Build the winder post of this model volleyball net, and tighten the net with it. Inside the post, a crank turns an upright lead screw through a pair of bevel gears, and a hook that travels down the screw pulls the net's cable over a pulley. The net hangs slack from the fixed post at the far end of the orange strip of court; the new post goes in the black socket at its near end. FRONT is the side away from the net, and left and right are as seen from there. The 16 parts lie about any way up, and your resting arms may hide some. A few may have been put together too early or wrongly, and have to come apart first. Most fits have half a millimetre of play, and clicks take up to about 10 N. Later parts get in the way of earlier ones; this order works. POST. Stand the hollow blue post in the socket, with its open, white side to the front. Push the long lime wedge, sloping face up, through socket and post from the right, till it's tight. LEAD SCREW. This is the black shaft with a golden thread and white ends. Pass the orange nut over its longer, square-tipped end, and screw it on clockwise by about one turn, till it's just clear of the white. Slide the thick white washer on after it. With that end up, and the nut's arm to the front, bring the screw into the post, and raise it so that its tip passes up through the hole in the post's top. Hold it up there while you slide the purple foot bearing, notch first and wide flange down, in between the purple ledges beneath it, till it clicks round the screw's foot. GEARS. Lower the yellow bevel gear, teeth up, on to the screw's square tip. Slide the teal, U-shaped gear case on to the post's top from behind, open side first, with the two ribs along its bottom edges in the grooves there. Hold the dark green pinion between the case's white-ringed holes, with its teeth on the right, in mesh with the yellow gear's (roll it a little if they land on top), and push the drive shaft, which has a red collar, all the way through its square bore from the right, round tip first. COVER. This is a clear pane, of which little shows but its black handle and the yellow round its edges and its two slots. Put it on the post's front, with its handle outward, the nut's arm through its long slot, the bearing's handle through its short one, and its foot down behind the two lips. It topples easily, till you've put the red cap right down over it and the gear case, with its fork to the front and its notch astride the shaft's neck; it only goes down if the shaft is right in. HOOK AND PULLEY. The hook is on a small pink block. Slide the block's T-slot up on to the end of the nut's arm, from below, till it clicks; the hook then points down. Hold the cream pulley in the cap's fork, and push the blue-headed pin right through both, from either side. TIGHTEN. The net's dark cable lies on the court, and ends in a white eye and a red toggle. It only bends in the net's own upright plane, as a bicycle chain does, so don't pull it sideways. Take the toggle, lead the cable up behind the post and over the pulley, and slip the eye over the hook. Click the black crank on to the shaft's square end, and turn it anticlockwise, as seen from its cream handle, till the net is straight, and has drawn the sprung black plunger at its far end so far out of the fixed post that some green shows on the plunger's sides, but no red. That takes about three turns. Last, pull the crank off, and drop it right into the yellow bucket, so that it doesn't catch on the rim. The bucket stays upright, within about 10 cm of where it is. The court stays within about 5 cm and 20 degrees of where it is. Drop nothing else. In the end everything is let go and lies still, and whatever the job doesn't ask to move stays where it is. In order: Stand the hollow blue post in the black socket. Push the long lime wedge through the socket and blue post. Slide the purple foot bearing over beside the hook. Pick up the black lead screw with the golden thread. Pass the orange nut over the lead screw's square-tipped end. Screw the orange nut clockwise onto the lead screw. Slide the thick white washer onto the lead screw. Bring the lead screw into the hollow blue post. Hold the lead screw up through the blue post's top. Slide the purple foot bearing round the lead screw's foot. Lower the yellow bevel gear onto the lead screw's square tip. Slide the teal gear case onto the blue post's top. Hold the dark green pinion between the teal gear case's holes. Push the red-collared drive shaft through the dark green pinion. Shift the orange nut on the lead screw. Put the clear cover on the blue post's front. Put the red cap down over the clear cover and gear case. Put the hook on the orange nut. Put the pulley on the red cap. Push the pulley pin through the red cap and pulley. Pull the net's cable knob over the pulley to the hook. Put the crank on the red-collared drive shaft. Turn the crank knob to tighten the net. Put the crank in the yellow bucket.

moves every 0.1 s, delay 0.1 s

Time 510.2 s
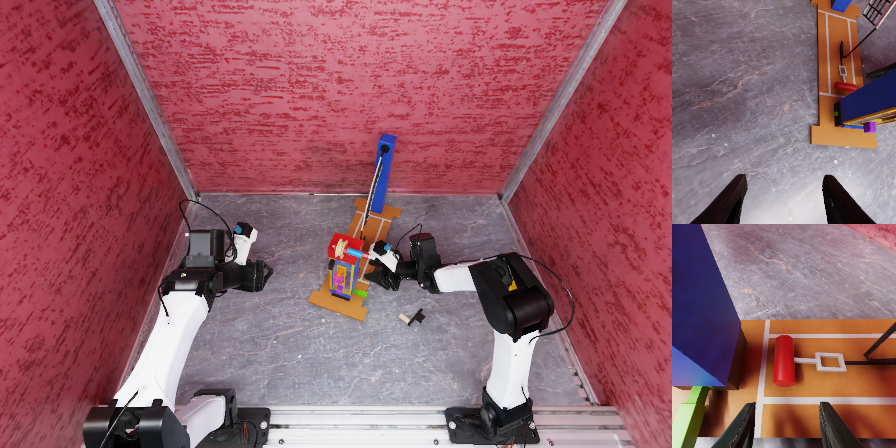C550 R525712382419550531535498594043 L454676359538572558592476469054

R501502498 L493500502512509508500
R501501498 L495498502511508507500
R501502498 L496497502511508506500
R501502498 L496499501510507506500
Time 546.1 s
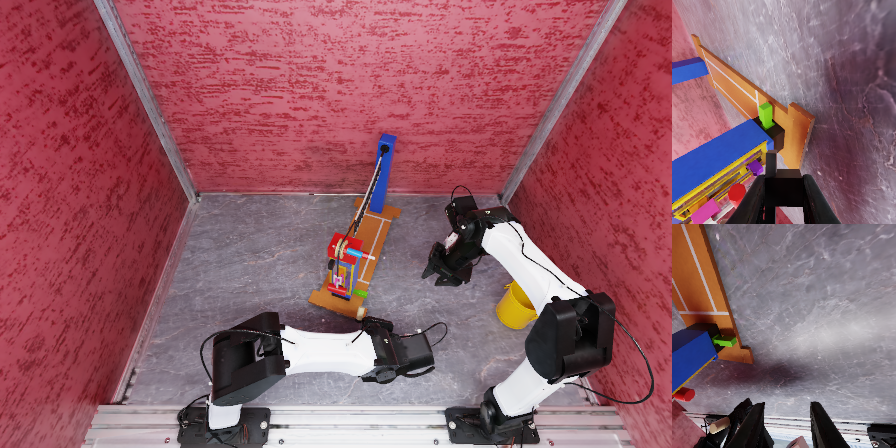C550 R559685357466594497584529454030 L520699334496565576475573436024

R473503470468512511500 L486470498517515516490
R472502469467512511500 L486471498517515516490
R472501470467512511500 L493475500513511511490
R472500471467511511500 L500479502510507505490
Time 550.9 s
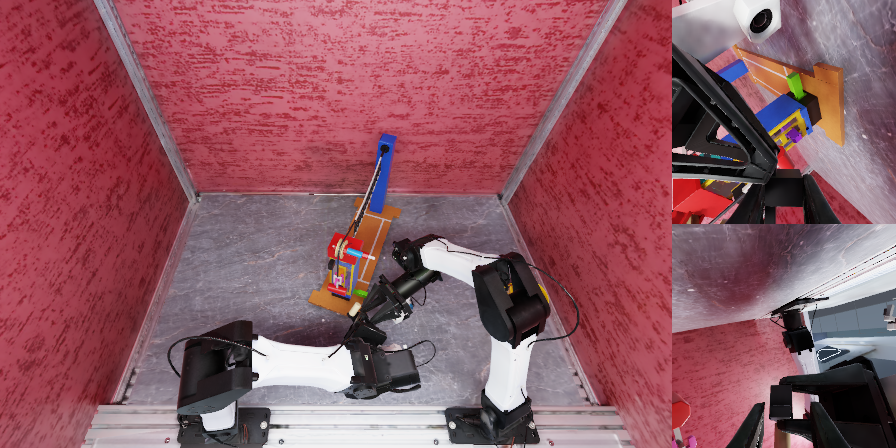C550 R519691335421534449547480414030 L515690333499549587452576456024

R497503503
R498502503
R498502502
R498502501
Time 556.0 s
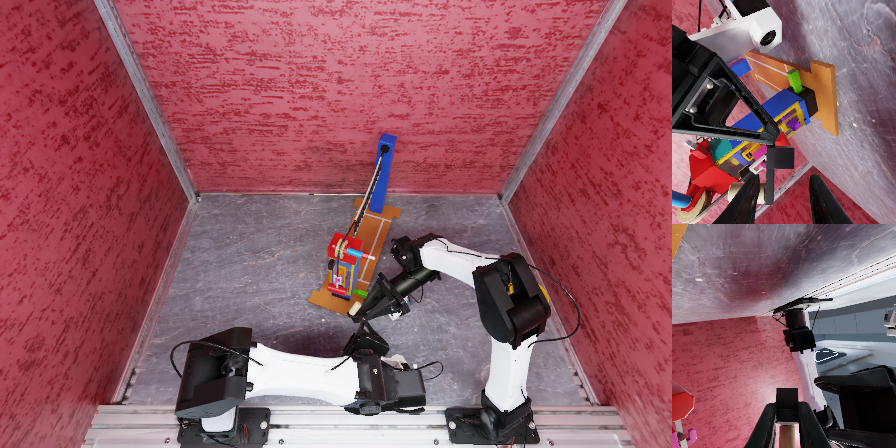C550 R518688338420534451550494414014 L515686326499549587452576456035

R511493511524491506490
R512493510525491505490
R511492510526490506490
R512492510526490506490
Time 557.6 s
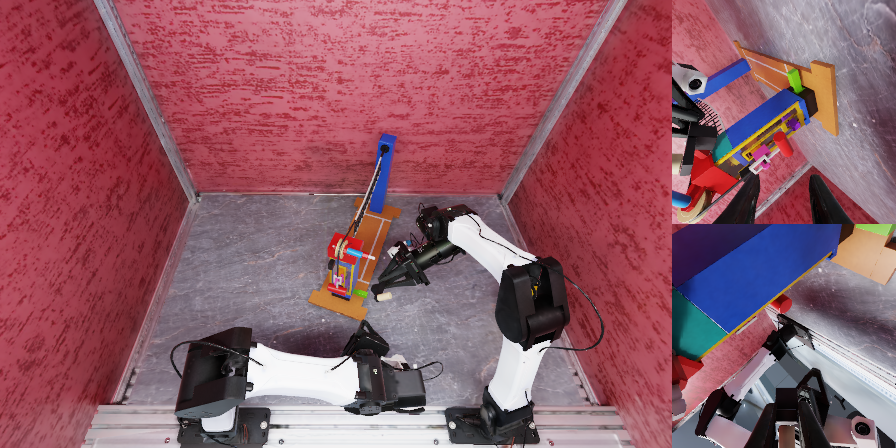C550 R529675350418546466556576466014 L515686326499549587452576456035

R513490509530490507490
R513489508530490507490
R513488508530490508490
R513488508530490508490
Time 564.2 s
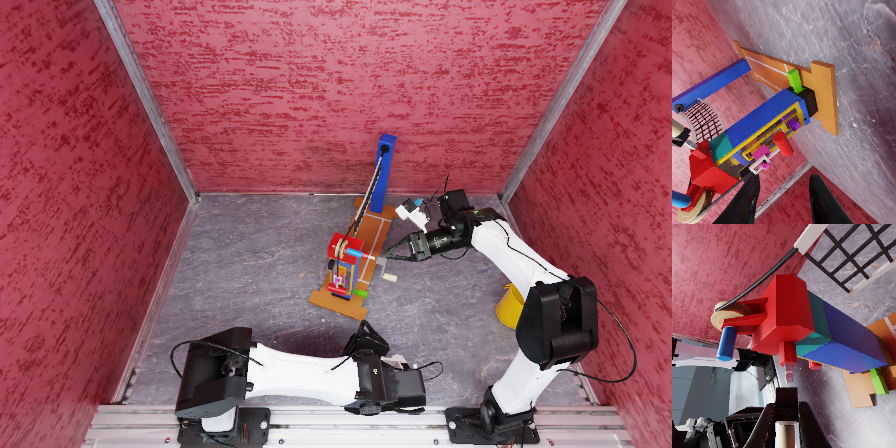C550 R531664362407536491525579555014 L515686326499549587452576456035

hold
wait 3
R499500500
R498500501
hold
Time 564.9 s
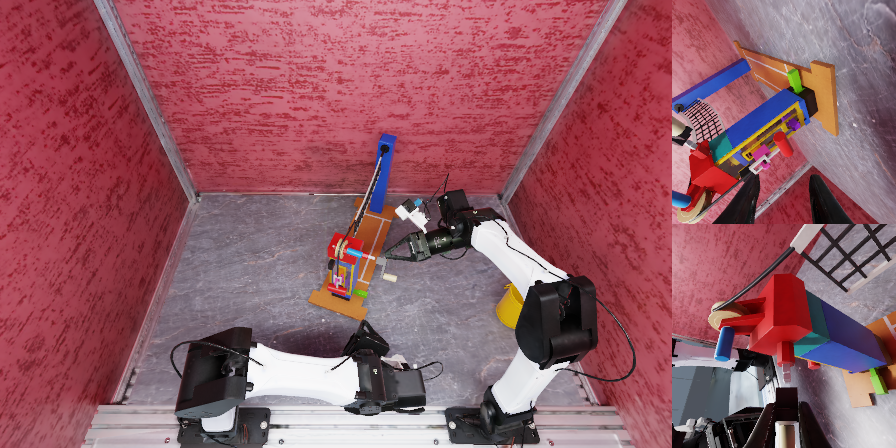C550 R531664363407536491525579555014 L515686326499549587452576456035

hold
hold
hold
hold
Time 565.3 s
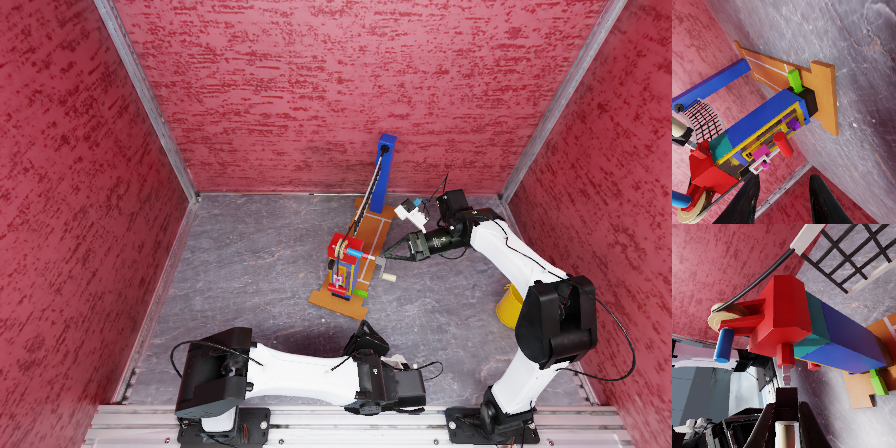C550 R531664363407536491525579555014 L515686326499549587452576456035

R498500501
R496500502
R494500502
R494500503
R494499503
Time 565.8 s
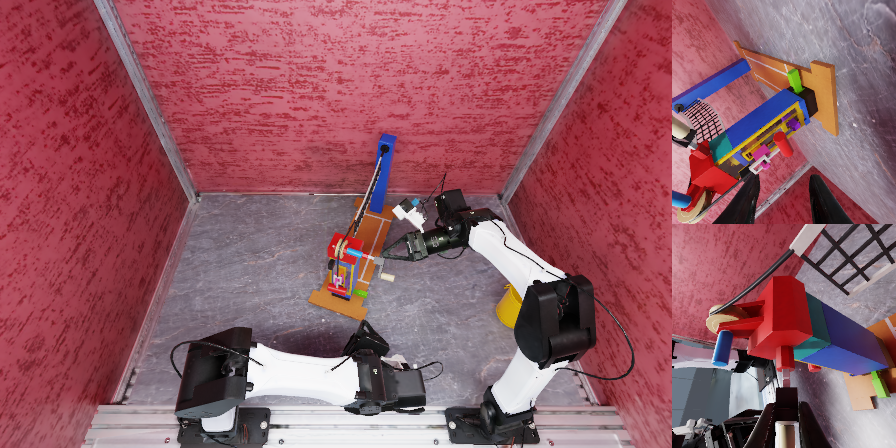C550 R529664363407536491525580555014 L515686326499549587452576456035

R493499503
R494500502
R496500501
R498500501
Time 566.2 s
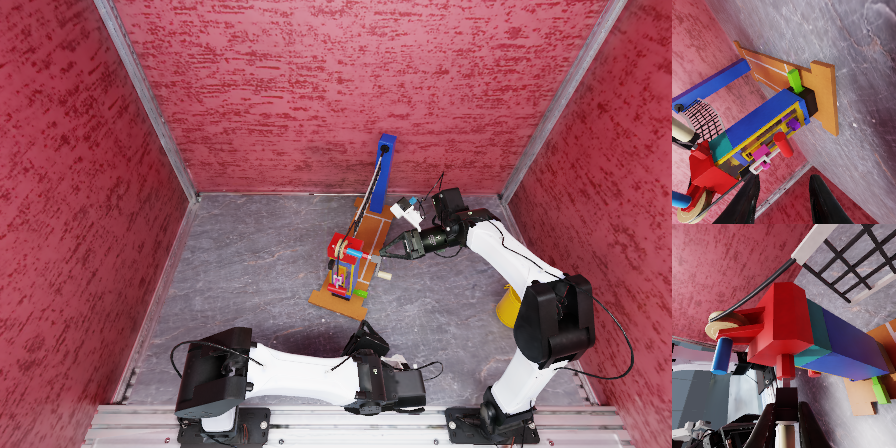C550 R528664364407536491525579556014 L515686326499549587452576456035

hold
hold
R497500501501500501490
R495500501503501502490
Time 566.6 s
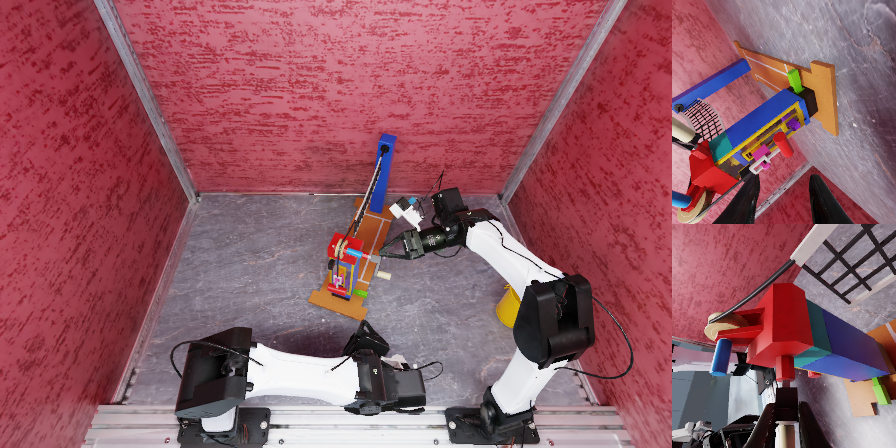C550 R527664364407536491525579555014 L515686326499549587452576456035

R493500502504502502490
R493500502505502502490
R493499502505503501490
R494500502505503501490
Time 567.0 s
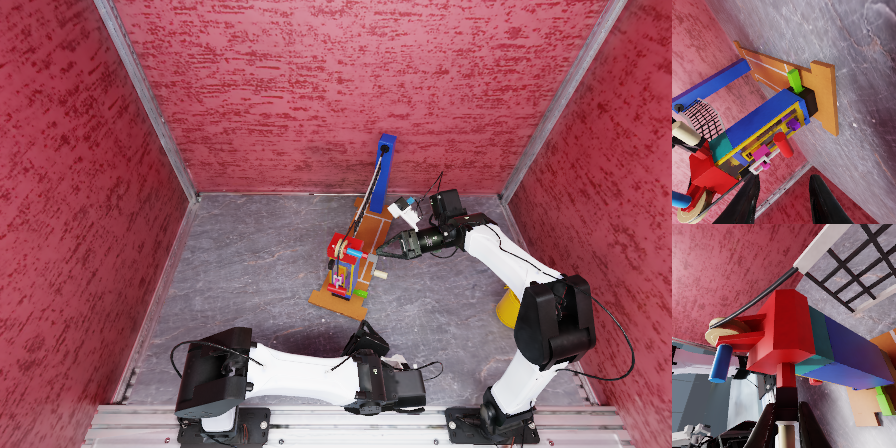C550 R526664365406532493523580556014 L515686326499549587452576456035

R494499502505503500490
R494499502505502500490
R494499502505501499490
R494499502506501499490
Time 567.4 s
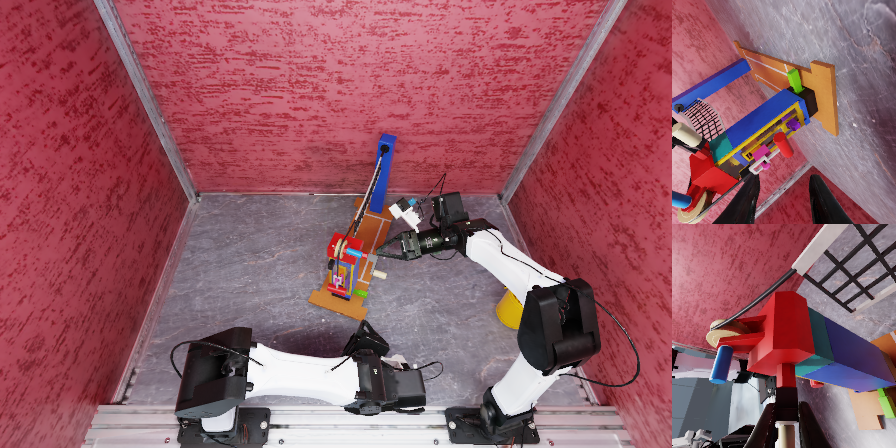C550 R526664365405531495523580555014 L515686326499549587452576456035

R494499502506500499490
R494499502506500499490
R494499502506500499490
R494499502506500499490
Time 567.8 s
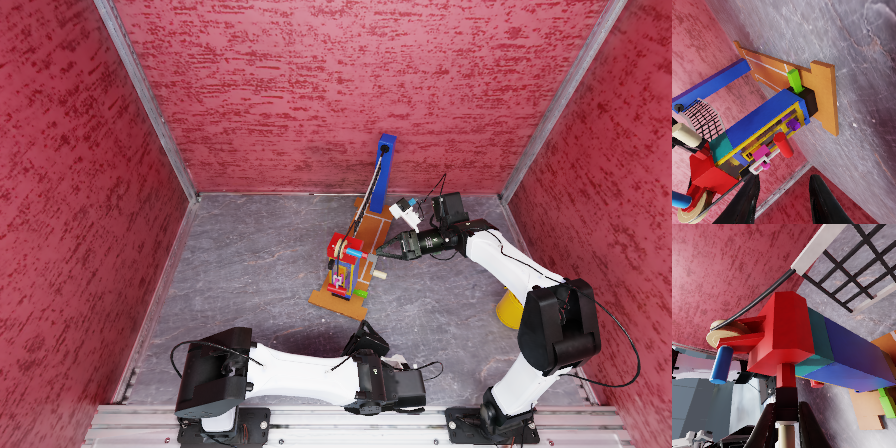C550 R526664365405531495523581554014 L515686326499549587452576456035

R494499502506500499490
R494499502506500499490
R494499502506500499490
R494499502507500499490
R494499502507500499490
R497500502505500499514
R499500502503501499512
R499500502503501499510
R501499502
R502499502
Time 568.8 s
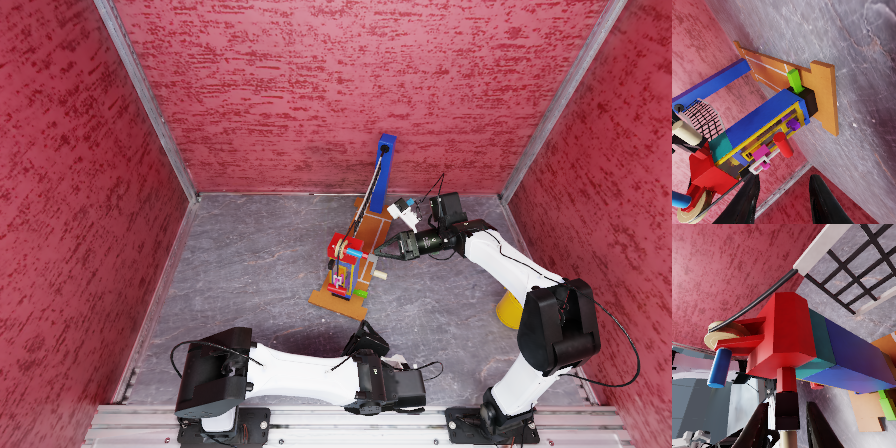C550 R525664365405531495523580555025 L515686326499549587452576456035

R502499502
R507497502
R512496502
R518494502
R522491501
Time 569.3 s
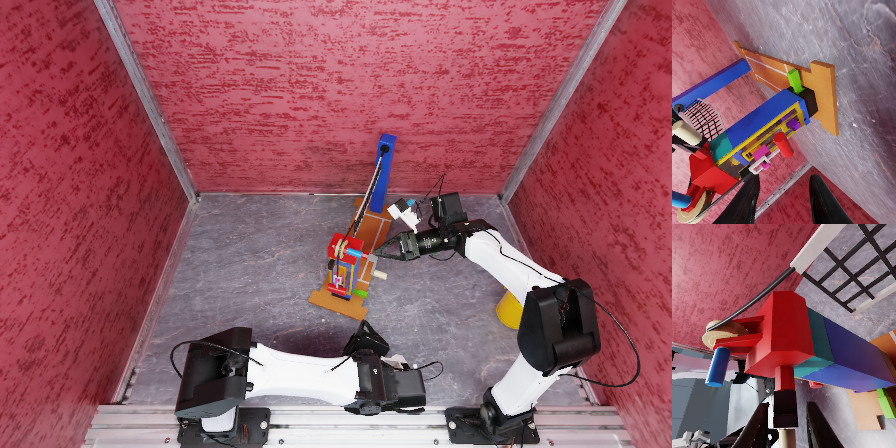C550 R526665365406532495525580555025 L515686326499549587452576456035

R522489501
R516490498
R512492496500498502500
R510493496500498502500
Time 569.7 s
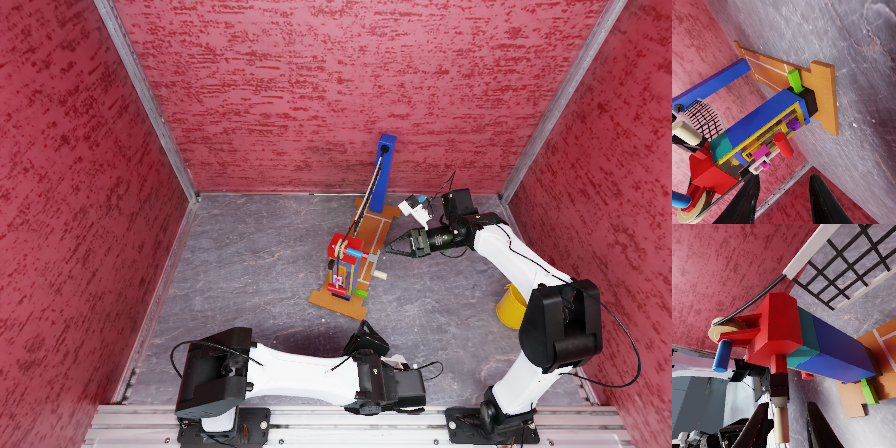C550 R532663366406534497526578556025 L515686326499549587452576456035

R511492497500498503500
R511491498501498503500
R511490498501498503500
R510490498501498503500
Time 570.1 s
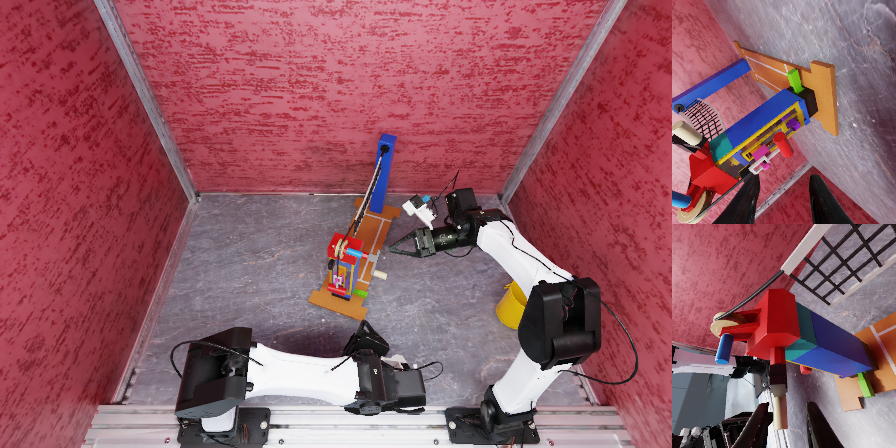C550 R535663366406534497526579556025 L515686326499549587452576456035

R508491497501499503500
R505492497500499503500
R503492497500499503500
R502492497500499503500
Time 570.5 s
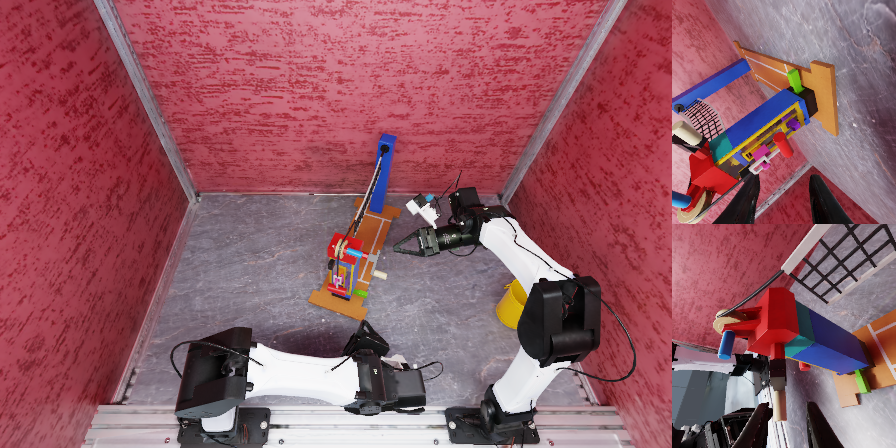C550 R536662366406534496526578556025 L515686326499549587452576456035

R502492498501499503500
R502492499501499503500
R502493499501499503500
R501494500
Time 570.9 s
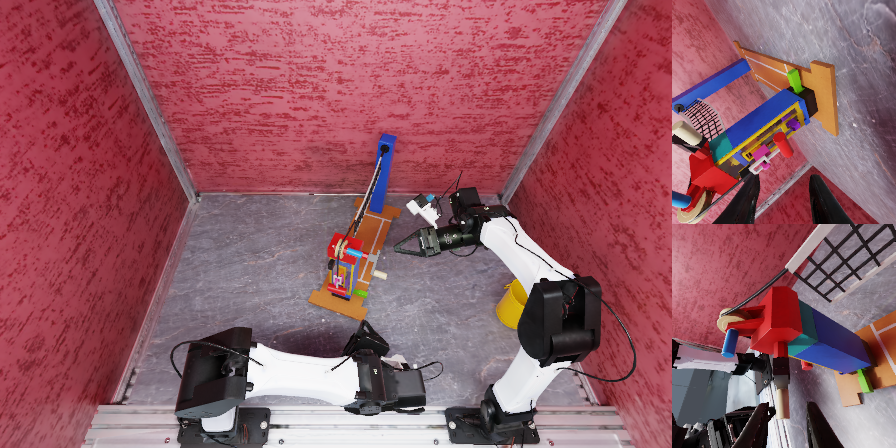C550 R537661366406533496525578557025 L515686326499549587452576456035

R500498499
hold
hold
hold
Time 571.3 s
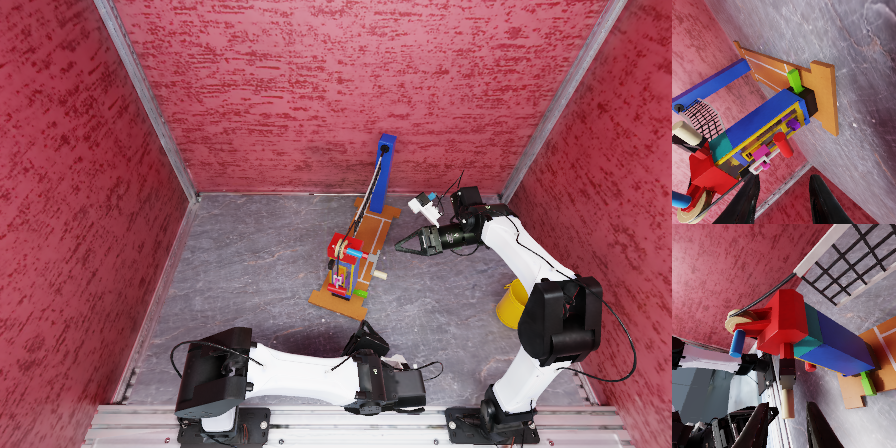C550 R537660366405531495523579557025 L515686326499549587452576456035

hold
R500504497505501500509 L491493510498500496500
R499506493511503501509 L483486519497500491500
R499506492513503501506 L480483521497500489500
R499498492517504502500 L479476526497500485500
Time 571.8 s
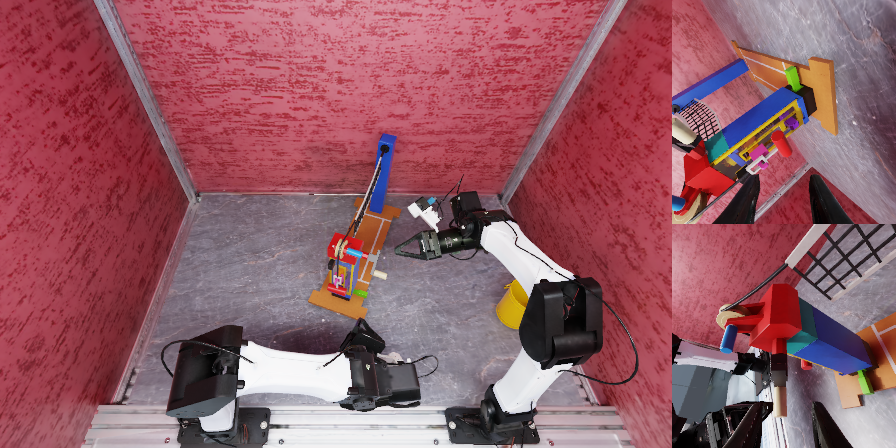C550 R537664364405531497524578557033 L512685328500551586454576455035

R499492498521504502500 L483476526497501484500
R499496497521504501500 L481478528497502483500
R499496500517504500500 L488482521498502486500
R499496500517504500500 L490481520498503486500
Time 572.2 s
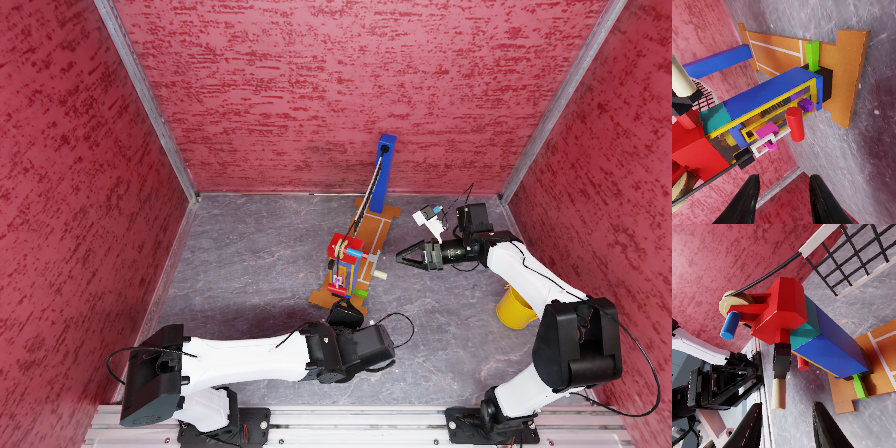C550 R538665361404528503523571567033 L503678337505553584466581451035

R499498499518505500500 L489481522497504485500
R499500497519505500500 L482478527497503483500
R498497499517505500500 L487480521499503485500
R498495501518505500500 L491479519499505484500
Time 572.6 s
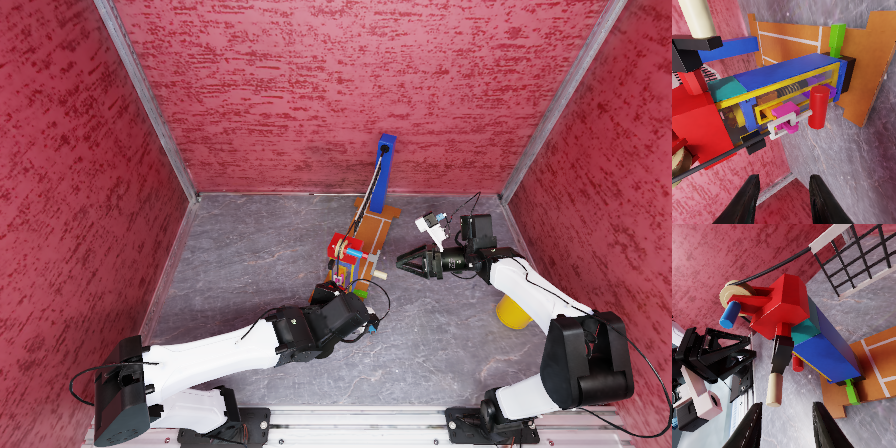C550 R538667359404526509524562575033 L495671346511555583479583448035

R499495500519506501500 L491480521498505484500
R499497498520506501500 L484477526498504483500
R499495500517506501500 L490478520499504485500
R499493501519506501500 L494475519500506483500
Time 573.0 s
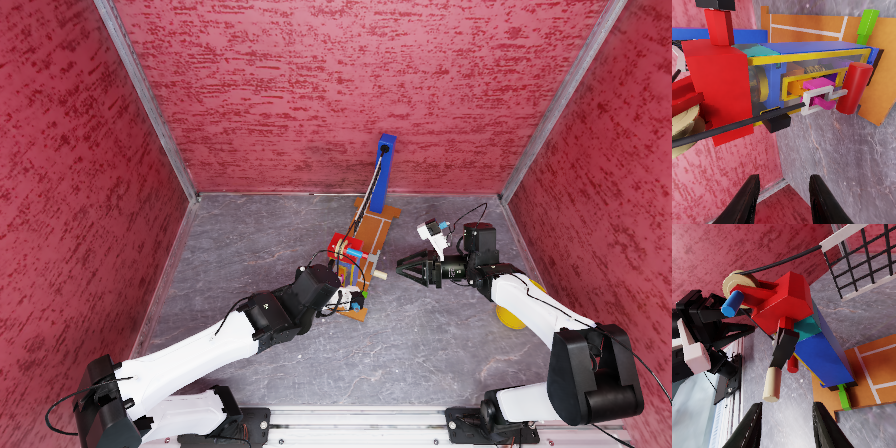C550 R538669357404523515525552582033 L488668353516557581489582444035

R499493501520507501500 L494471522500506482500
R500496498521507501500 L489463528501505479500
R499493500518506501500 L496462521503505481500
R500492500519507502500 L501463522503507480500
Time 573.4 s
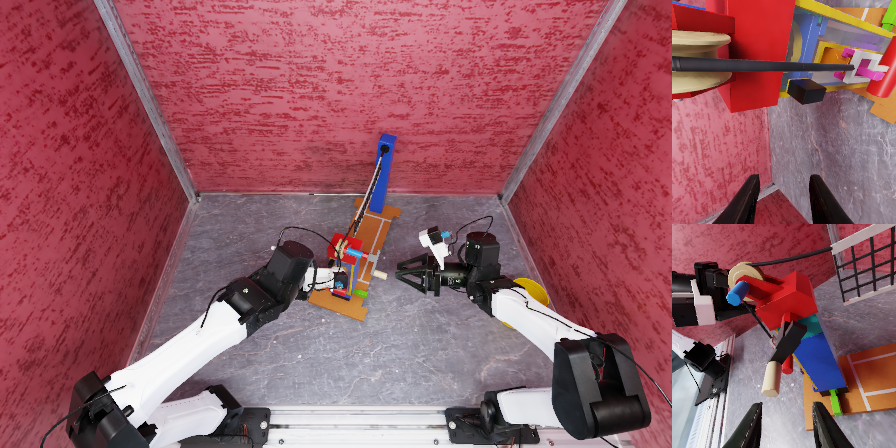C550 R538670355404520519527543586033 L482665360521559578499580440035

R500492499521507502500 L501465526503507479500
R500494497521507502500 L498465531502506478500
R500492497523508503500 L502468537502505477500
R501491497525509504500 L508471539501506475500
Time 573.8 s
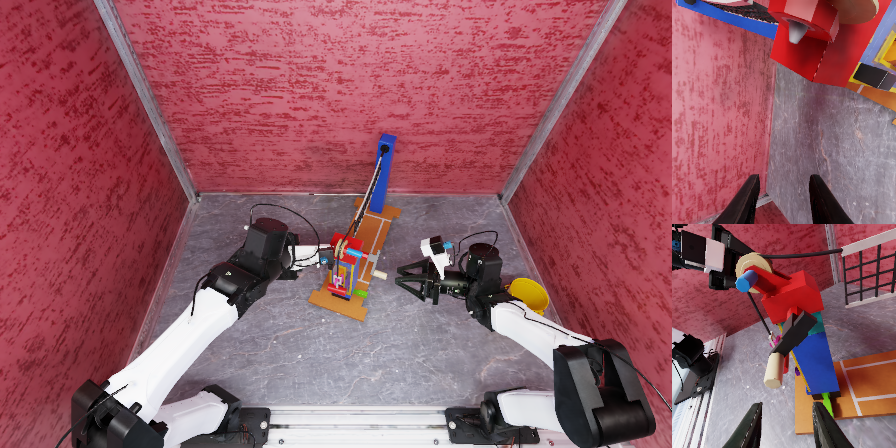C550 R538673353404516525529530591033 L477658370532556577513577438035

R501490498523508504500 L510474534502506477500
R501488498524508504500 L514475536502505476500
R500486498526509504500 L518475538502505474500
R500489498523508504500 L518475537502504476500
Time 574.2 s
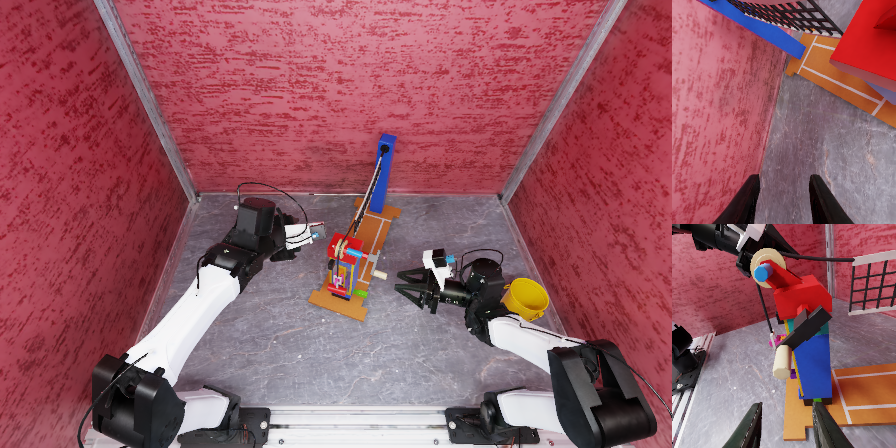C550 R538674350405509530531514594033 L479657381543553573526571434035

R496489502518508504500 L519479539502503476500
R492487508515507503500 L522480539503502476500
R491488508512506503500 L522480539503502476500
R495489508509506503500 L521481542503501476500
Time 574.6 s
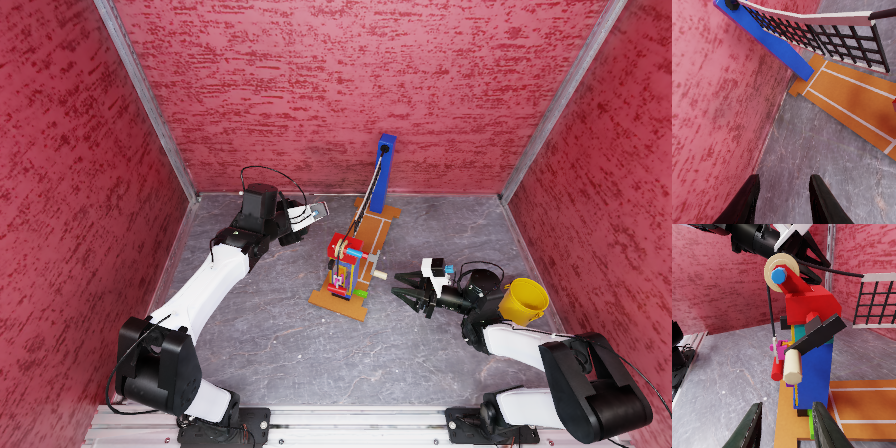C550 R535674349405505532532505595034 L483658391551549571537563431035

R499489508507507502500 L520479543503501475500
R501488507506506502500 L520478542503501476500
R501489505506506502500 L520479542503501475500
R502489505506505502500 L520480543502501475500
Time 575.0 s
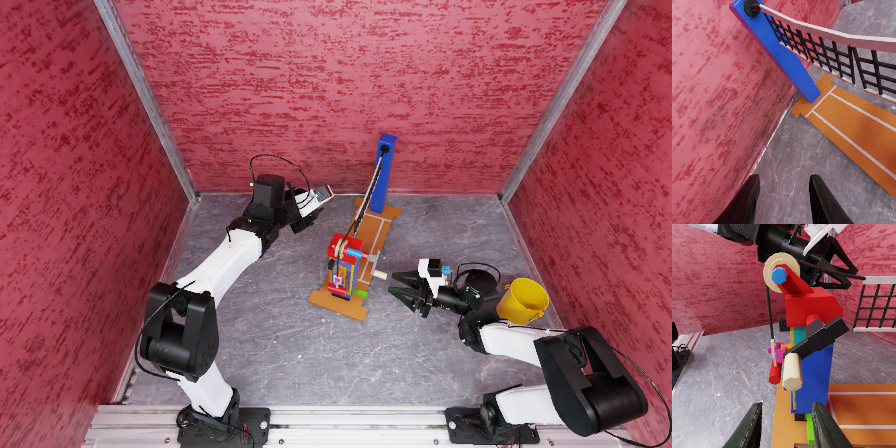C550 R534675350406504533533504594034 L489660403558541570548552429035

R502489505506505502500 L518480541503501476500
R502490503505504502500 L519481542502501476500
R501492502504503502500 L520481541502501476500
R501495500502502501500 L520480539502501477500
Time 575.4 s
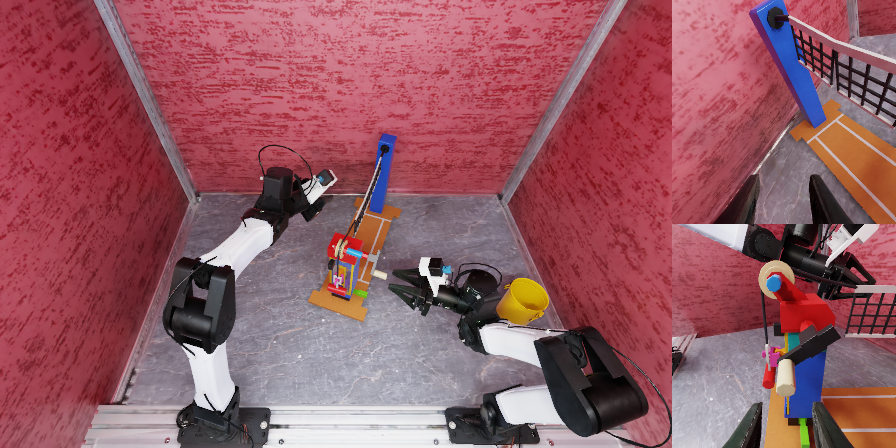C550 R534673351407502536536500593034 L495662416564532570558539429035

R500498499 L520482539502501477500
L521483539501502476500
R500503498 L519484537501502477500
R500505499 L518486535501502478500
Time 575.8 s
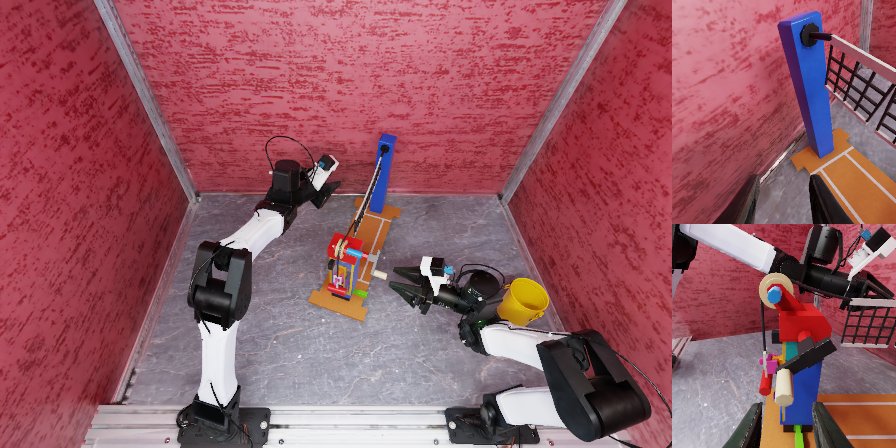C550 R534671352407500537537498593034 L501662431568520570567523429035

R500504499 L517486531501502480500
R500503500 L515485528502502481500
R500503500 L514485522502502484500
R500503500 L511487514502502487500
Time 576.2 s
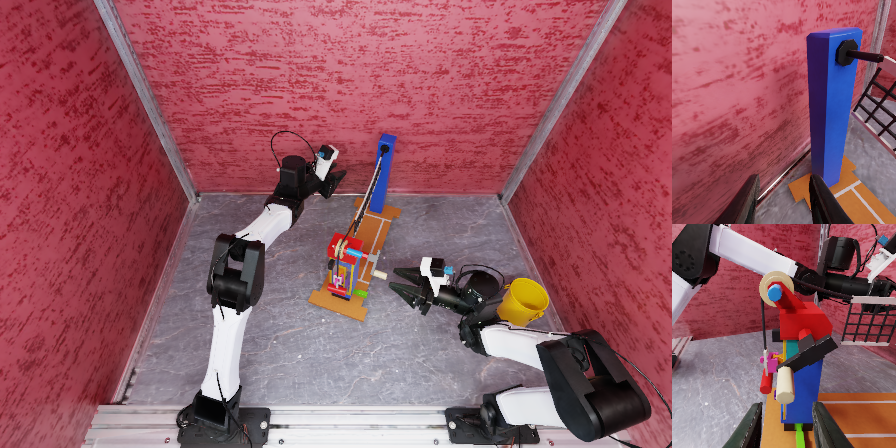C550 R534671351407500538537498593034 L504663441570512571570511429035

R500502500 L510487511502502489500
L509487510503502490500
L508488510503502491500
L507491509503502492500
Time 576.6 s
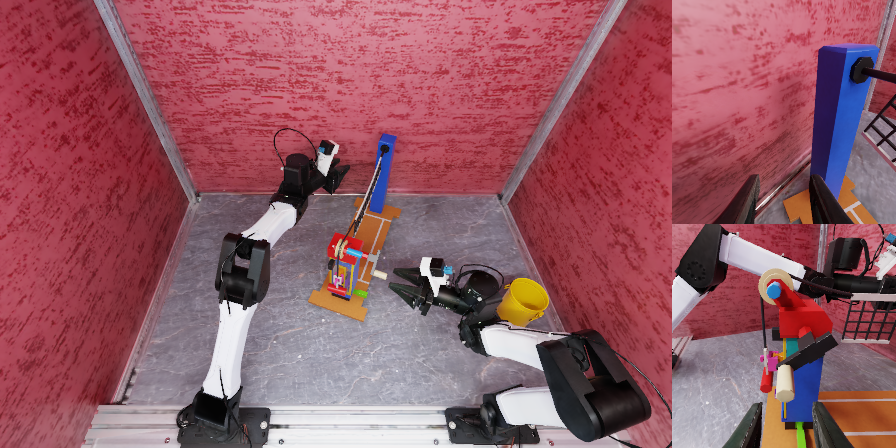C550 R534672351407501538538499593034 L507662445570507571571504430035

L506493508503502493500
L506493508503502493500
L507493508503502493500
L506493505503502494500
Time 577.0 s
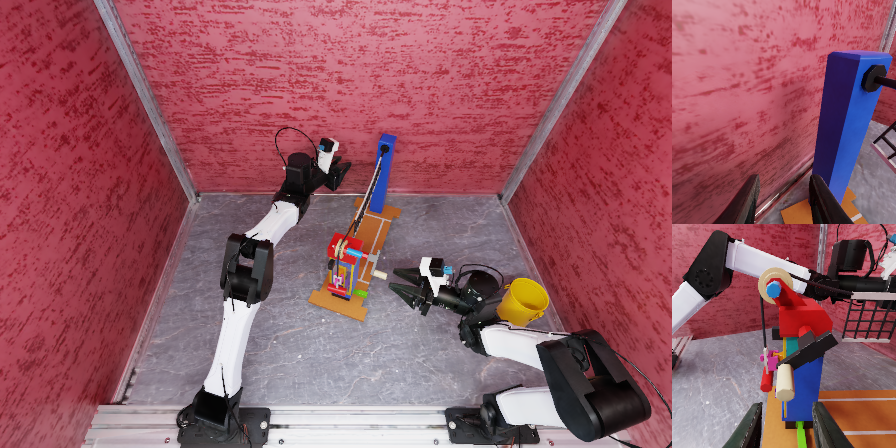C550 R534672351407501538538499593034 L508662448570504571571500430035

L505493502503502496500
L503493500504502497500
L503492500504502497500
L502493500504502498500
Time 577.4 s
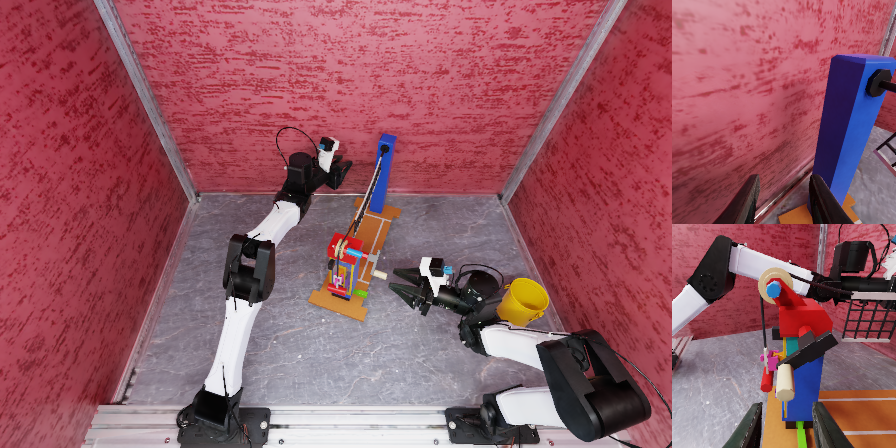C550 R534672351407501537537499593034 L509662449570503571571498430035

L502493500504502498500
L502494499504501498500
L501495499503501498500
L501497499
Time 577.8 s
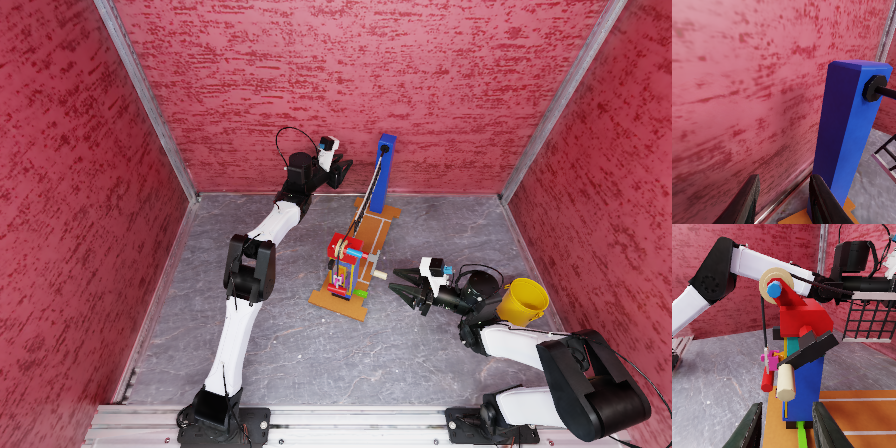C550 R534672351407501537537499593034 L509660449571500570570499429035

hold
L500503500
L500505501
L500505501
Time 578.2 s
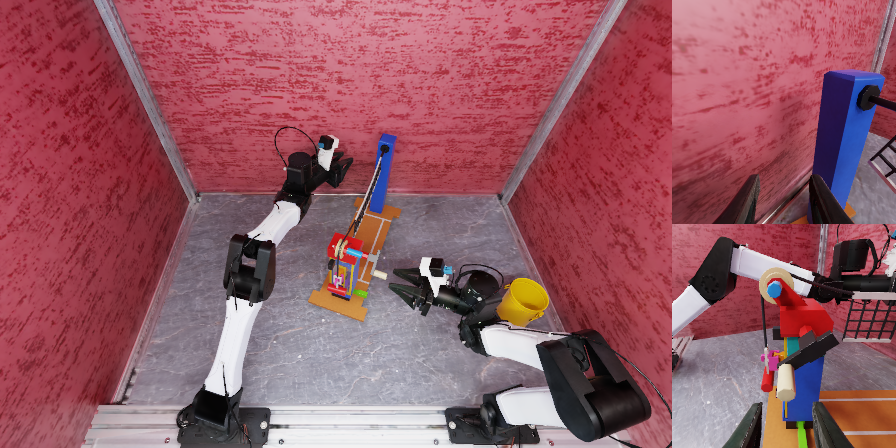C550 R534672351407501537537499593034 L509659449572498570570500428035

L500505501
L500503500
hold
hold
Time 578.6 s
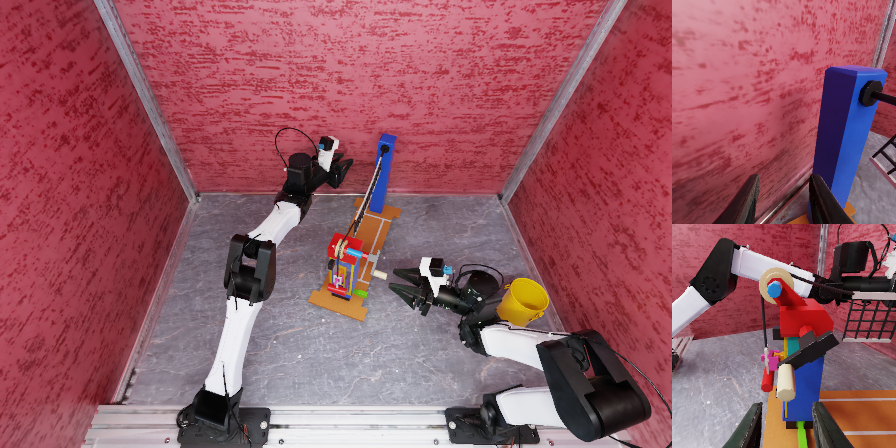C550 R534672351407501537537499593034 L509660449572498570570499428035

R495500502
R489500505
R486500507
R486500510
R489499510502503501500
R493498509502503501500
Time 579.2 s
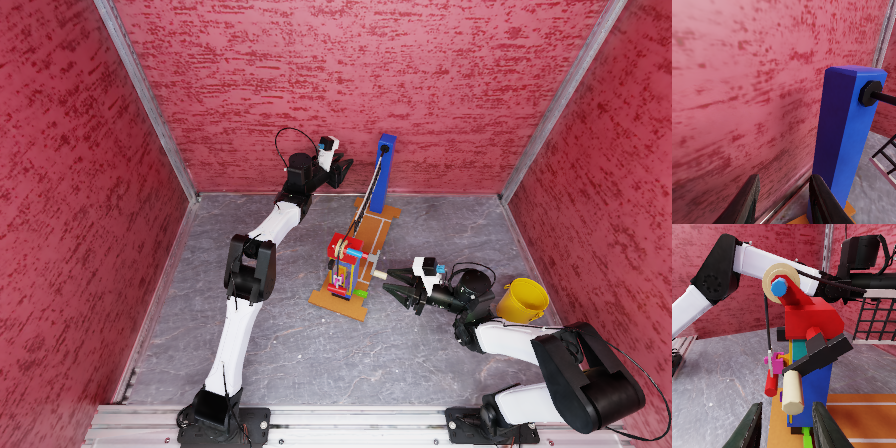C550 R530673352406502535535501594034 L510660449572498570570499428035

R494497508502503501500
R493495509502503501500
R491495509502502501500
R491496509502502501500
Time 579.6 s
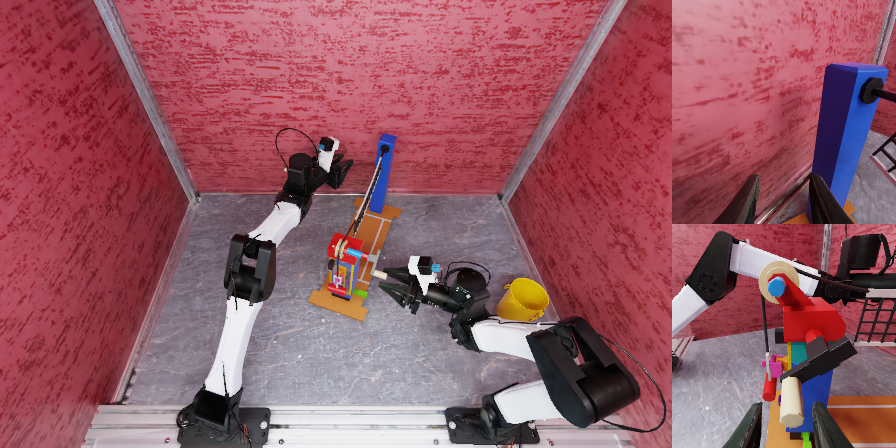C550 R528673353407502536536500593034 L510661449572499570570499428035

R494497508502502501500 L499498500
R497497506502502501500 L499498500
R499497505502502501500 L499498500
R499497505 L500497500
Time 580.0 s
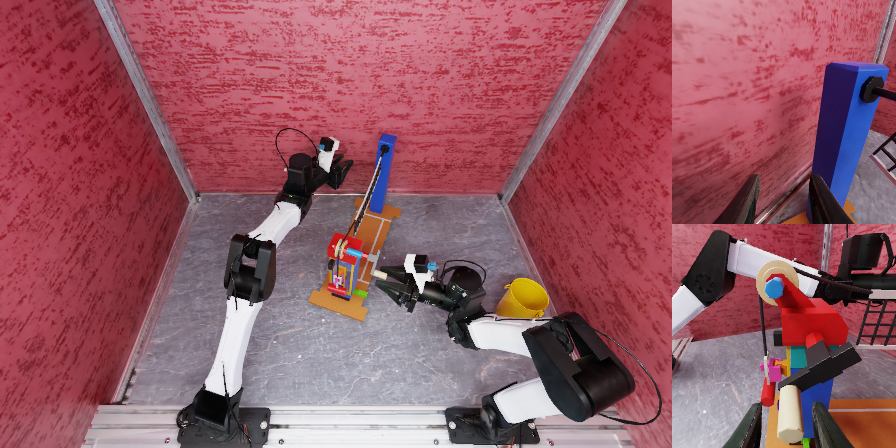C550 R527673354407502536536500593034 L510661449572499570570499428035

R499497505 L499497500
R499497505 L499497500
R499497504 L500497500
R499498502 L500497500
